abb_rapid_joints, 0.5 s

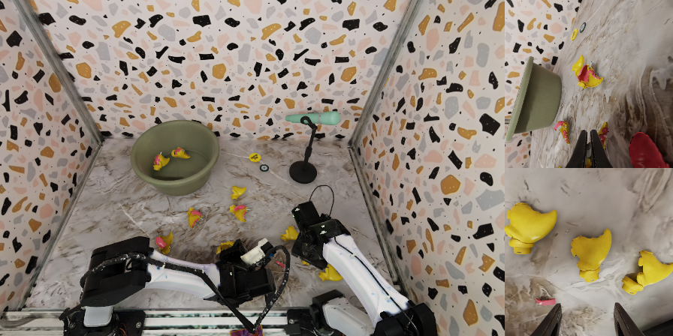R joints 18 58 39 -62 9 47, 167 -277 78, 20 -10 -98, -49 -87 -1, 49. L joints -82 113 67 -22 -65 -6, 202 -62 87, 92 -3 -39, -36 -49 -80, 4. Camera -161 -72 876, 65 -4 -76, -2 -100 3
T_ROB_R: MoveAbsJ [18.3,58.3,38.9,-62.0,8.6,46.9], vmax, fine, tool0;
T_ROB_R: g_MoveTo 49.2;
T_ROB_L: MoveAbsJ [-82.3,113.2,67.2,-21.8,-64.9,-6.1], vmax, fine, tool0;
T_ROB_L: g_MoveTo 3.5;

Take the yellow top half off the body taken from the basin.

T_ROB_R: g_MoveTo 50.1;
T_ROB_L: MoveAbsJ [-72.5,90.9,57.8,-33.7,-34.0,-39.6], vmax, fine, tool0;
T_ROB_L: g_MoveTo 0.0;
